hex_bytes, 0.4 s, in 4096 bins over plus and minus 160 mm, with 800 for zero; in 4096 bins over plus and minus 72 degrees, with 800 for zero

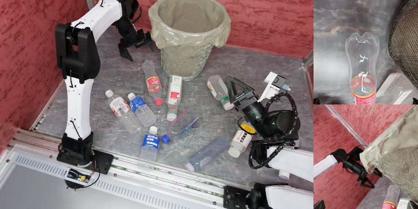R 238 457 366, -50 -25 83, 52 69 51, 84. L -64 570 603, 35 94 0, 91 -34 21, 91. Camera 701, 0 85 52, 100 0 0

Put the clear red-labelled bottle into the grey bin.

7EC79782B8387FB82612D80182C7FD8077CF7D7000
